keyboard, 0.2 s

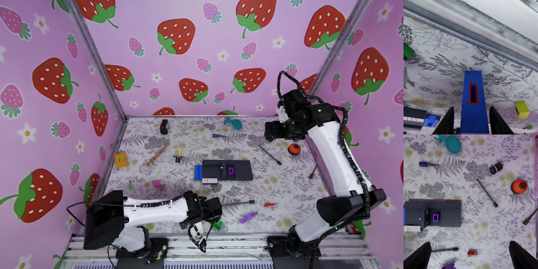R 307 575 475, -1 89 45, 100 1 1, 92. L -50 821 230, -10 97 24, -91 0 -42, 41. Camera 883, 0 77 64, 100 0 0

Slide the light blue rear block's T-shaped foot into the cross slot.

-
